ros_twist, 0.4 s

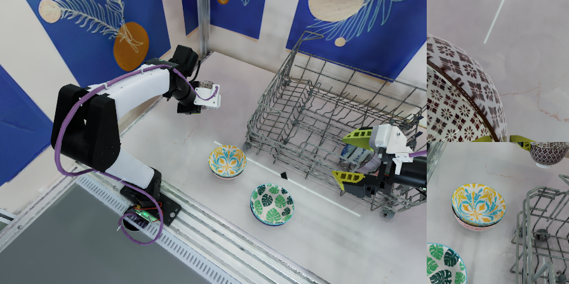R 235 -100 294, 2 91 -41, 97 8 24, 75. L 316 332 132, 47 -5 -88, -81 -43 -41, 5. Camera -119 -10 707, 48 31 -82, 54 -84 -1

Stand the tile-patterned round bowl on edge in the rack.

right_twist: {linear: {x: -0.002, y: 0.002, z: 0.004}, angular: {x: 0.01, y: -0.01, z: -0.01}}
right_gripper: {position: 0.075}
left_twist: {linear: {x: -0.088, y: -0.082, z: 0.039}, angular: {x: -0.18, y: -0.26, z: -0.36}}
left_gripper: {position: 0.000}
